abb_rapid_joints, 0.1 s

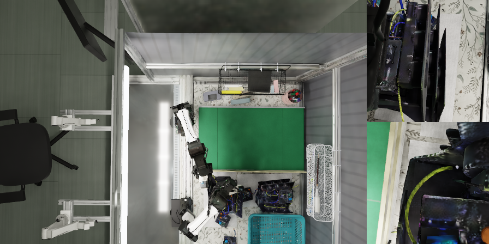R joints 48 90 96 -81 12 39, 235 -86 248, 30 5 -95, 15 -99 -1, 51. L joints -70 73 88 -56 1 14, 113 -22 349, 24 -72 -65, -97 -17 -17, 40. Camera 19 247 1993, -2 3 -100, 100 0 -2
T_ROB_R: MoveAbsJ [47.5,90.3,96.1,-81.4,11.8,39.2], vmax, fine, tool0;
T_ROB_R: g_MoveTo 51.5;
T_ROB_L: MoveAbsJ [-70.3,73.2,88.1,-56.2,1.2,13.5], vmax, fine, tool0;
T_ROB_L: g_MoveTo 40.2;

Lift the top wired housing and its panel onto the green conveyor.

T_ROB_R: MoveAbsJ [47.2,89.2,95.0,-81.7,12.1,39.0], vmax, fine, tool0;
T_ROB_R: g_MoveTo 52.4;
T_ROB_L: g_MoveTo 39.0;
